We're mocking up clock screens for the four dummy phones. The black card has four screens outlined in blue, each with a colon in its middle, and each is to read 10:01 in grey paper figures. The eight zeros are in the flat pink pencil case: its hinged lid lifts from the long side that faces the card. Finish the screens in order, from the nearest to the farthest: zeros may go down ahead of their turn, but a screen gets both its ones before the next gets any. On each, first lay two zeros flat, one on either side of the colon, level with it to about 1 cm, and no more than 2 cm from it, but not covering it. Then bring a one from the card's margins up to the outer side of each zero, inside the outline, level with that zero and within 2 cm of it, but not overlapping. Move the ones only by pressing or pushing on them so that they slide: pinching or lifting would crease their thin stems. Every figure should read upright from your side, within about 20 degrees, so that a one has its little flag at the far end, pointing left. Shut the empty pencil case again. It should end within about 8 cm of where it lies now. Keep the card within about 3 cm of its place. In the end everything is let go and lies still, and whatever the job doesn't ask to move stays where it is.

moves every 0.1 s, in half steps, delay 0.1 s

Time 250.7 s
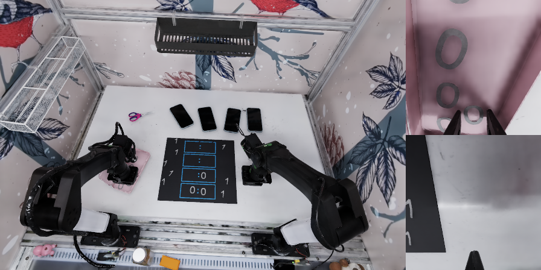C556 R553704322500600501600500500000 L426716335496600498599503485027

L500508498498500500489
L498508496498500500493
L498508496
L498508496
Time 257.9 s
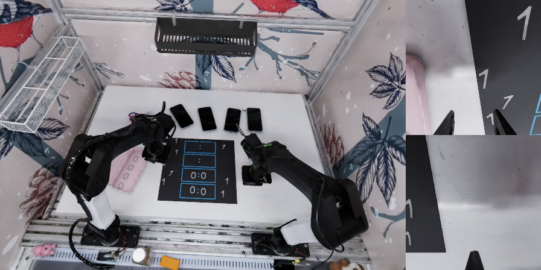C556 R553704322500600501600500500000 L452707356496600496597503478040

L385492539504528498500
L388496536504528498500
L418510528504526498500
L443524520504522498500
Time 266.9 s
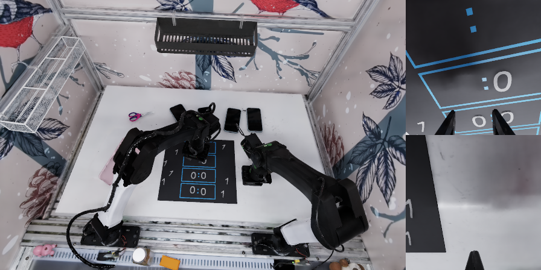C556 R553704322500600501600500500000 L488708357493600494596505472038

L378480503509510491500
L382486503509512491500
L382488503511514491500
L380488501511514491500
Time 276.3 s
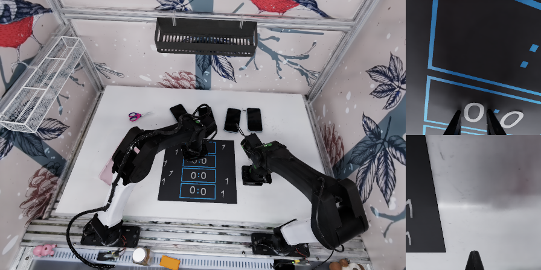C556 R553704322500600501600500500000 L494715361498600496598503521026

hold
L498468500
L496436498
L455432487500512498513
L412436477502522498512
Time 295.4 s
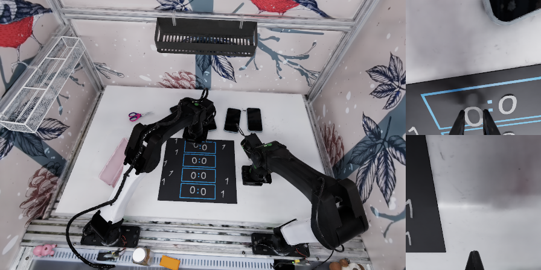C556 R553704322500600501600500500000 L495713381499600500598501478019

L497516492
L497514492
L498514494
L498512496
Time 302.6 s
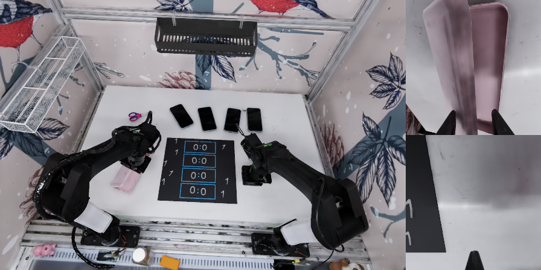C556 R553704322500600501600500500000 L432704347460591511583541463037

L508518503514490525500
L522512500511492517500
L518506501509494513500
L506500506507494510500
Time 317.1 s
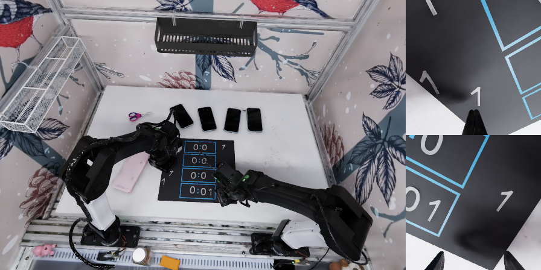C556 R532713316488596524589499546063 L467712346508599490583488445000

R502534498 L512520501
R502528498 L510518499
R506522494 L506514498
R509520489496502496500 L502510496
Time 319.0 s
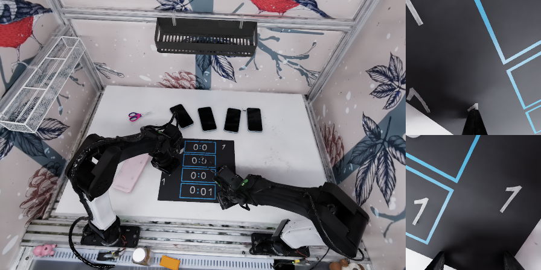C556 R533718315489596524589499546063 L468716347508599492583488445000

R522538474487502491500 L506512477
R524538472487502491500 L508512473
R524538474487502491500 L512512469
R524538474487502489500 L516512467494498498500
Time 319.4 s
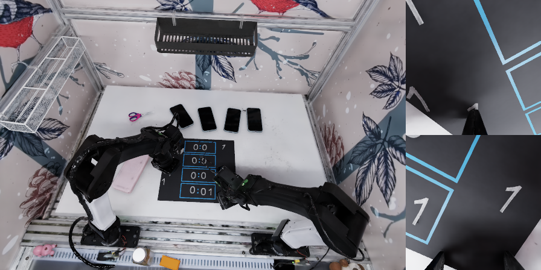C556 R533718315488596525589499546063 L469716346507600494583491446000

R522538474487502489500 L517512465492494499500
R522538472487502489500 L519512460492488499500
R522536474487502489500 L521512458490482499500
R522536474485502491500 L524512452488476501500
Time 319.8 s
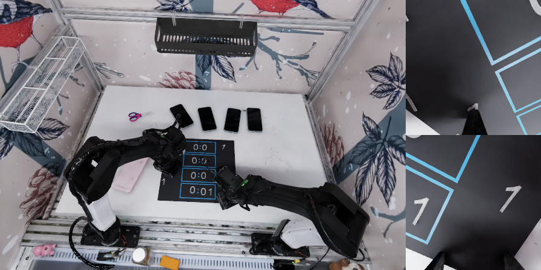C556 R533718315489596525589499546063 L471716345508600495585491449000

R524538474485502491500 L524512450486472501500
R522538474485502489500 L526512448484468501500
R522538472485502489500 L524510448484466501500
R522538472485502491500 L524510446484466501500
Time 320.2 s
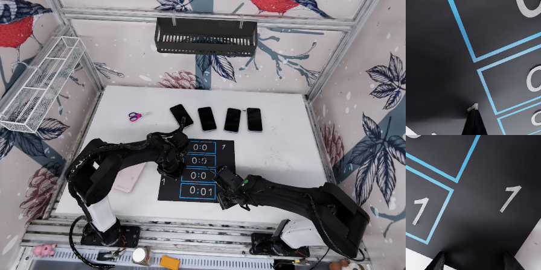C556 R533718315489596525589499546063 L476716341509599495592490463000

R522536474487502491500 L524510446484466501500
R522536474487502491500 L522510446484466501500
R524538472485502489500 L522510446484464501500
R524538472485502489500 L518510448484466501500
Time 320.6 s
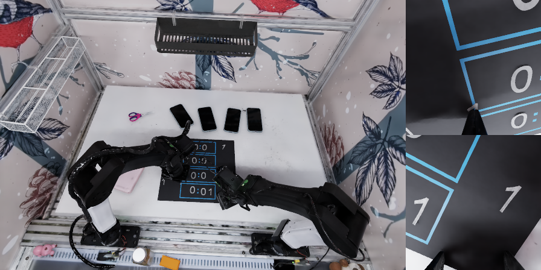C556 R533718315489596525589499546063 L480716337510599495596489476000

R524538474485502489500 L516510449484470501500
R522538474485502491500 L514510449486478501500
R522538474485502491500 L514510445486484501500
R522536472485502491500 L512510443486492503500
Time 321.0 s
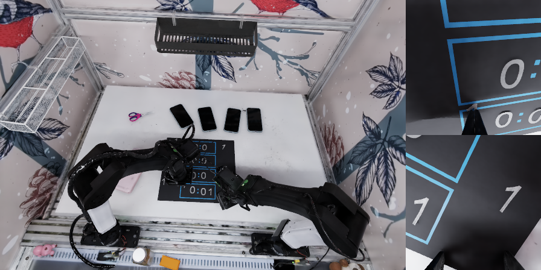C556 R533718315489596525589499546063 L484716332512599494599487491000

R522538472485502489500 L508510441488496503500
R522538472485502489500 L500510452488498503500
R524538474485502489500 L493510462488498503500
R522536474487502491500 L490510471488498505500
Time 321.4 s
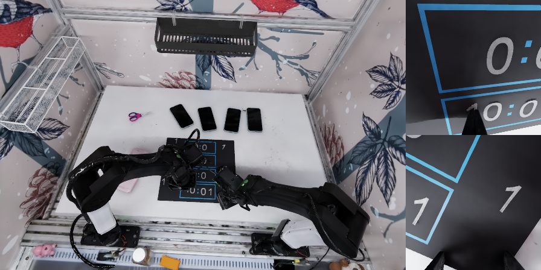C556 R533718315489596525589499546063 L487716328513599494599486493000

R522536474487502491500 L488510471488500505500
R522536474485502491500 L488510473490502505500
R524538474485502489500 L488510473490502505500
R522538474485502489500 L488510473490502505500
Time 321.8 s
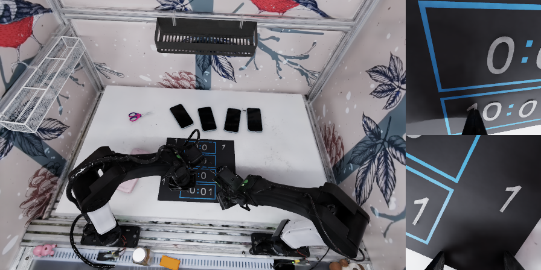C556 R533717315489596525589499546063 L487716328513599494599486494000

R522538472485502491500 L488510473490502505500
R522536474487502491500 L488510473490502505500
R511506487494502494500 L493510486494502502500
R500478500500502500500 L500510500500500500500
R500450500 L500464498
R498424500 L498420498
R499432518502490504500 L474422504
R506458530502480502500 L451432516502500498500
R519486543500464500500 L409460523498500500500
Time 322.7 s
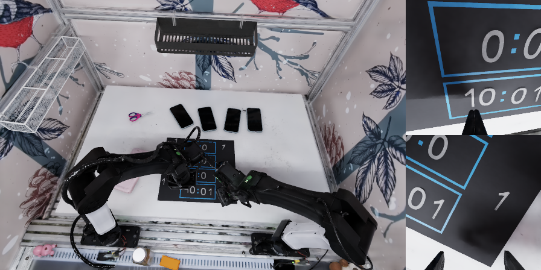C556 R533709318486595527588499548063 L486708328514599494599486495000

R516490555500454504500 L378482527496500504500
R505488566503442510500 L364492526494504504500
R495486571507436514500 L369488524496508502500
R489484573509432515500 L415504522500512500500
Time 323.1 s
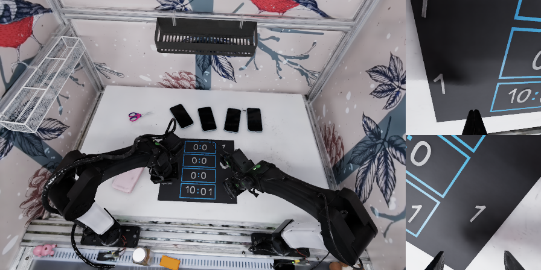C556 R539709328482596523577499563063 L465708334512599490599488502000

R487482573509430517500 L457522515500514500500
R487482573509430517500 L488520505502516498500
R487482573509430519500 L498512506502512498500
R489484571509430519500 L501500508504508498500
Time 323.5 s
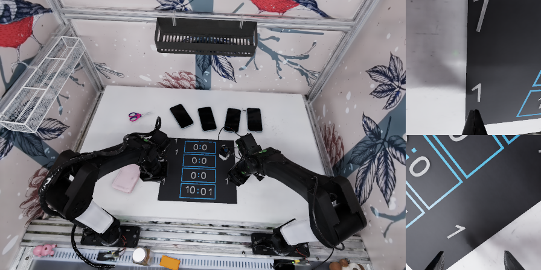C556 R542708342471594519557501582063 L459711335511599488599489498000

R491484567509432519500 L501496508504506498500
R495486563507432518500 L500496506
R496490556505432518500 L498496506
R493512541503442516500 L498496506
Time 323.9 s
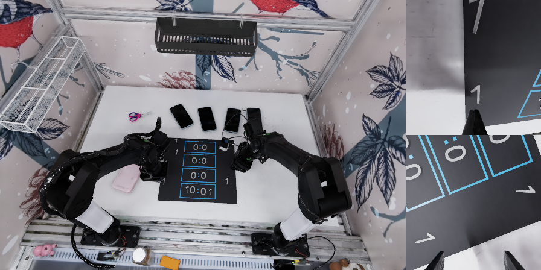C556 R543707357461591515531498595063 L460711335511599489599489496000

R492534523499454514500 L498496506
R490530499497468512500 L500496504
R490514497497480512500 L500496504
R488496501499490512500 L500496504
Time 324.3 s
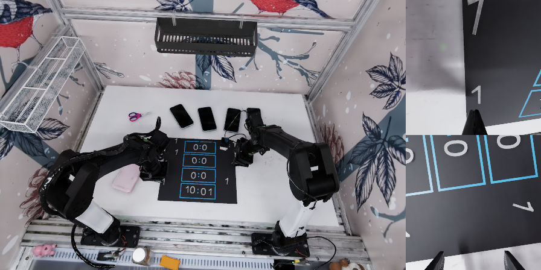C556 R543713361457590508513498599063 L459711335511599489599488495000

R490492501499494510500 L502496504
R490494501497496510500 L502496504
R490494501497498510500 L502496504
R492496501497500508500 L502498502
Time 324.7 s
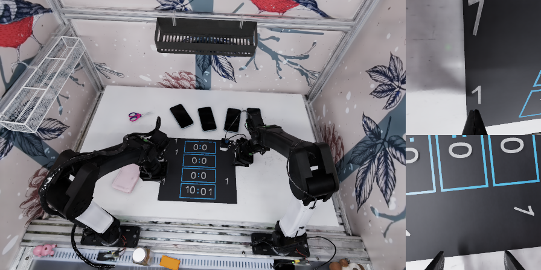C556 R542712362455589508511497599063 L459711335511599489599488495000

R496498498496500504500 L500498502
R498500496
hold
hold
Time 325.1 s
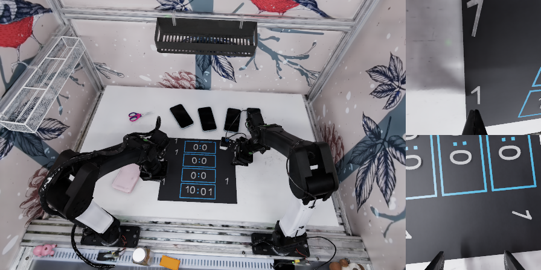C556 R542712362453588507511498599063 L460711336511599490599488495000

hold
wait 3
R504516502 L504508502
R506530502 L506516504500498500500
R506538502 L508524503
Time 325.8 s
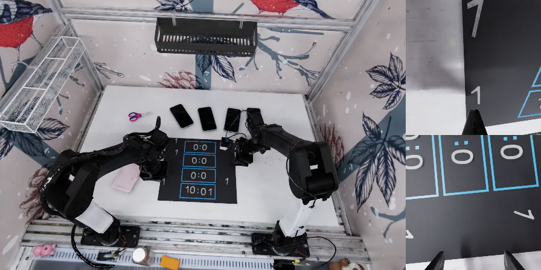C556 R542713362453588506511499599063 L460711336512599490599488495000

R504538498 L510530503
R506532494 L508528499
R508528495 L506526496
R512526493500500498500 L504520494
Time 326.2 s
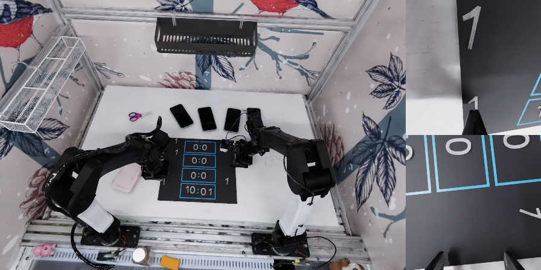C556 R543717362453588506511499599063 L461713338512599491599487496000

R515526491500500494500 L501518490
R515532487499500492500 L499518488
R517536487499500490500 L499518486
R517534487499500490500 L499518486
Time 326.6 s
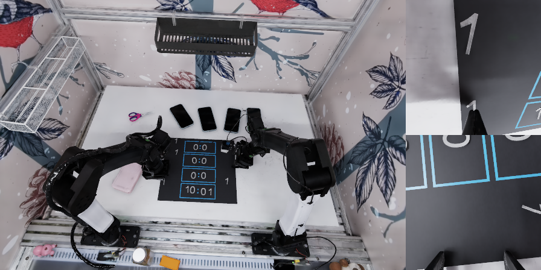C556 R543718362453588506511499599063 L461713338513599492599487496000

R517534485497500488500 L499518484
R517534485497500488500 L497514486
R517534485495500488500 L497508490
R517534485495502488500 L500504498
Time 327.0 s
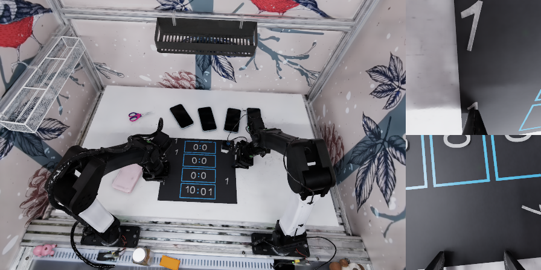C556 R543718362452588507511498599063 L461715337512599490599488496000

R517534485495502488500
R517534485495502488500
R517534485495502488500
R517534485495502488500
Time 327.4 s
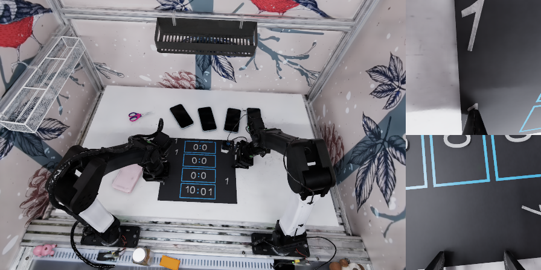C556 R543718362452587507510498599063 L461715337512599490599488496000

R522546472491502487500 L500506498
R525556460487502485500 L500512498
R525556462487502485500 L502512494
R523554464489502483500 L503510490
R525554464487502481500 L503510484
R525554464487502481500 L504510478
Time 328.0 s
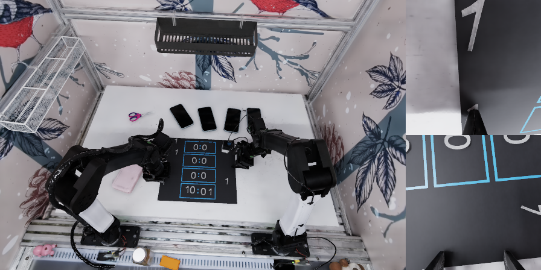C556 R543718362450586507511498599063 L461716337511599491599489497000

R528554466487502481500 L506510471
R527554464487502481500 L510510469494500498500
R525554464487502481500 L515510463492502497500
R525554464487502481500 L523510454490502497500
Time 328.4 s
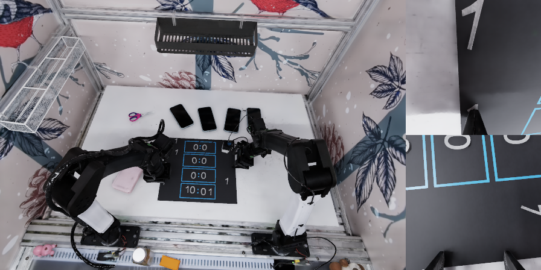C556 R543718362450586507511498599063 L462716337510599494599490497000

R525554464487502481500 L528510446488504497500
R525554464487502481500 L528510442488504497500
R525554464487502481500 L526510442488502497500
R525554464487502481500 L524508442488502497500
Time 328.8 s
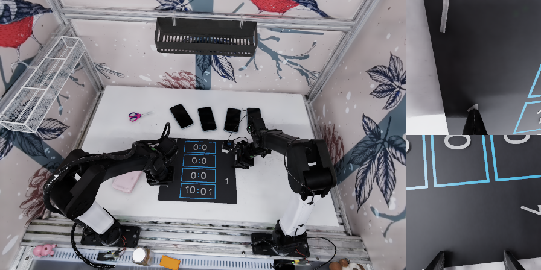C556 R543718362450586507511498599063 L466716333511599495599489495000

R525554464487502481500 L524510440486502499500
R525554464487502481500 L522510440486502499500
R525554464487502481500 L522508440486500499500
R525554464487502481500 L522508440486500499500
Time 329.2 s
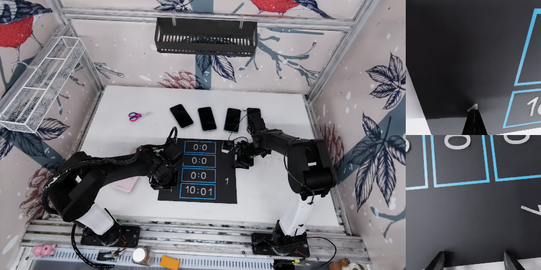C556 R543718362450586507511498599063 L471716328512599495599488494000

R525554464487502481500 L520508440486500501500
R525554464487502481500 L520510442486500501500
R526554466487502481500 L518510445486500501500
R527554464487502481500 L518508445488500501500
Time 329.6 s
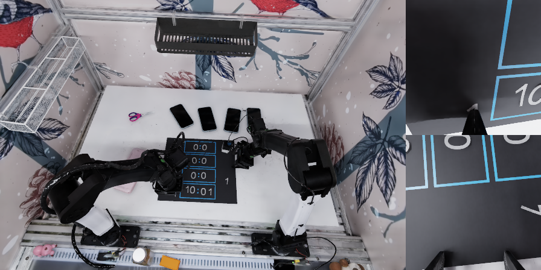C556 R543718362450586507511498599063 L475716323512599494599488494000

R527554464487502481500 L516510447488500501500
R525554464487502481500 L516510449488500501500
R525554464487502481500 L507510459488500501500
R525554464487502481500 L502508468488500501500
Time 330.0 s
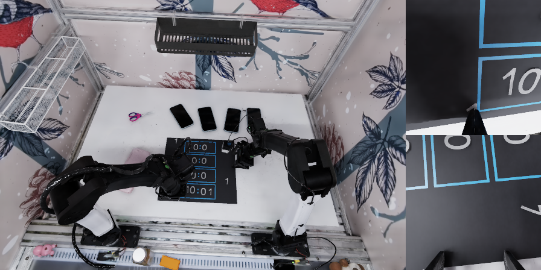C556 R543718362450586507511498599063 L479716318512599494599487493000

R525554464487502481500 L496508476488500503500
R525554464487502481500 L494508476490502503500
R525554464487502481500 L494508476490502503500
R525554464487502481500 L494508476490502503500
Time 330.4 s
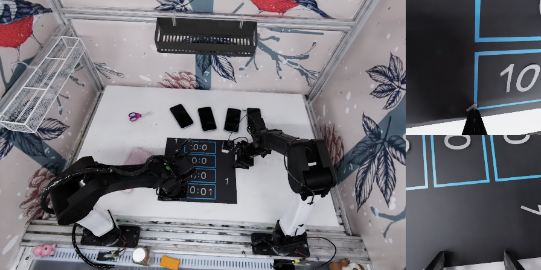C556 R543718362450586507511498599063 L479716318512599494599487494000

R525554464487502481500 L494508478490502503500
R525554464487502481500 L494508478490502503500
R525554464487502481500 L506508479492502503500
R525554464487502481500 L517510481494502502500
R525554464487502481500 L527510484
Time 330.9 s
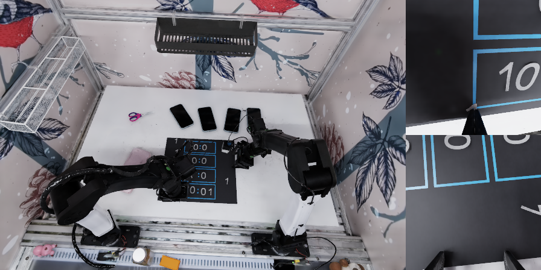C556 R543718362450586507511498599063 L479716318512599494599488494000

R526554466487502481500 L537508485496502500500
R527554464487502481500 L543506487
R527554464487502481500 L551504490500504494500
R525554464487502481500 L558504494499502492500
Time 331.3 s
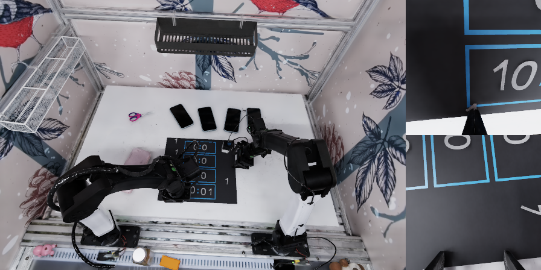C556 R543718362450586507511498599063 L481716317507600494600493494000

R525554464487502481500 L562502497501502490500
R525554464487502481500 L564502501503502490500
R525554464487502481500 L569500505505502488500
R525554464487502481500 L561500507505502486500
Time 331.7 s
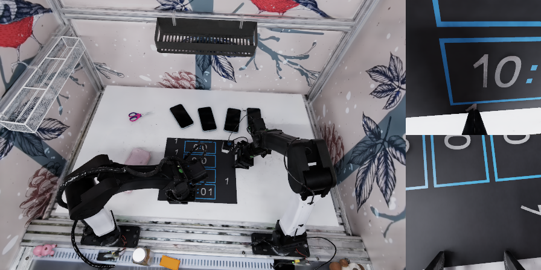C556 R543718362450586507511498599063 L486716315504600494600495493000

R525554464487502481500 L559498512507500485500
R525554464487502481500 L557498514507500485500
R525554464487502481500 L561496515509500485500
R525554464487502481500 L557496516509500485500
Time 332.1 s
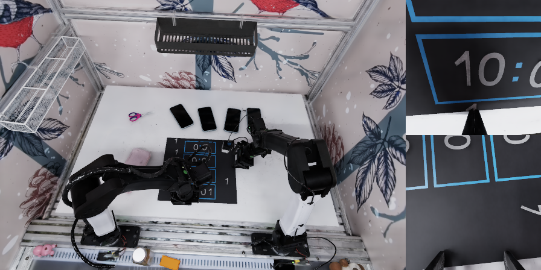C556 R543718362450586507511498599063 L489716315505600494600495493000

R525554464487502481500 L555496518509500485500
R525554464487502481500 L556496520509500485500
R525554464487502481500 L558496520511500485500
R525554464487502481500 L556496520511500485500
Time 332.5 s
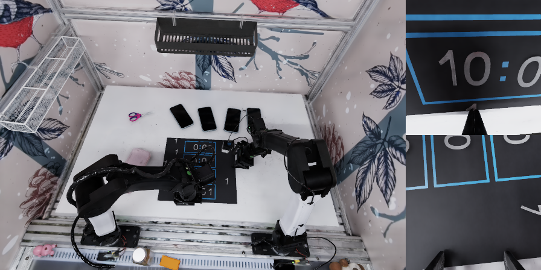C556 R543718362450586507511498599063 L491716314505600494600495493000

R527554464487502481500 L550496520509500485500
R528554466487502481500 L546494523509500485500
R525554464487502481500 L542494523509500485500
R525554464487502481500 L542494523509500485500
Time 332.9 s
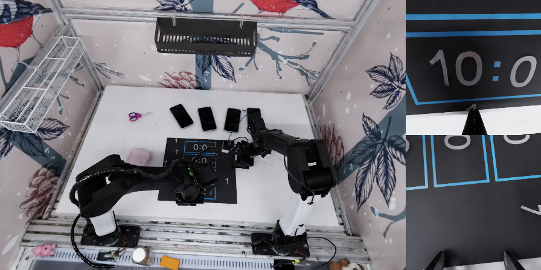C556 R543718362450586507511498599063 L492716314505600495600495493000

R525554464487502481500 L500500500500500500500
R525554464487502481500
R525554464487502481500
R525554464487502481500
R525554464487502481500 L504500502
R525554464487502481500 L504500502
R525554464487502481500 L504500502
R525554464487502481500 L504500502
R525554464487502481500 L504500502
R525554464487502481500 L504500502
R527554464487502481500 L504500502
R527554464487502481500 L504500502
R525554464487502481500 L516500503
R525554464487502481500 L528502504502500496500
R525554464487502481500 L540502505
R525554464487502481500 L551504506504500494500
R525554464487502481500 L559504508505500492500
R525554464487502481500 L567504509505500488500
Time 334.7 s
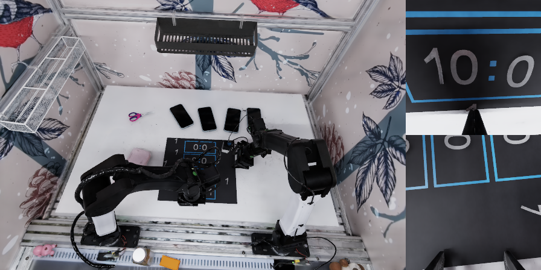C556 R543718362450586507511498599063 L494716314501600494600499493000

R525554464487502481500 L573504513507500485500
R525554464487502481500 L577504514507502483500
R525554464487502481500 L582506518508500479500
R527554464487502481500 L586506522508500479500
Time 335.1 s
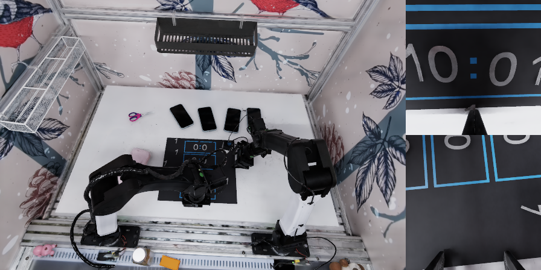C556 R543718362450586507511498599063 L498716313499600494600500492000

R525554464487502481500 L590506523510500477500
R525554464487502481500 L596506525510500475500
R525554464487502481500 L598506527512500473500
R527554464487502481500 L600506529512500473500
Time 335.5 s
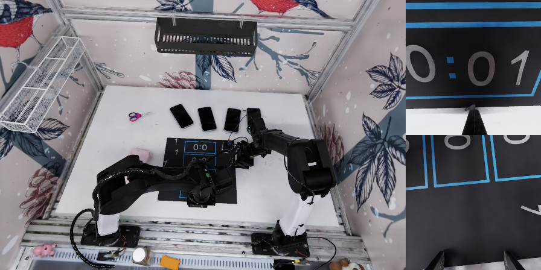C556 R543718362450586507511498599063 L502716312499600494600501492000

R525554464487502481500 L603504530514500473500
R525554464487502481500 L605506530514500473500
R525554464487502481500 L601506537516500473500
R525554464487502481500 L595504541516498473500
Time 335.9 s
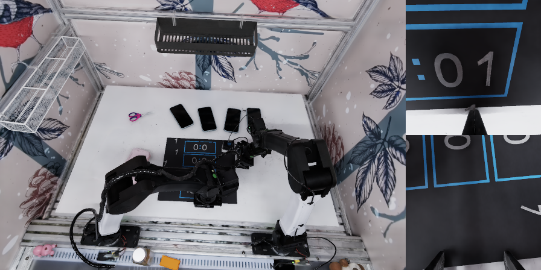C556 R543718362450586507511498599063 L509716312501600494600499492000

R525554464487502481500 L586504550518498475500
R525554464487502481500 L576504556520498474500
R525554464487502481500 L571502559522498476500
R525554464487502481500 L566502557522500476500
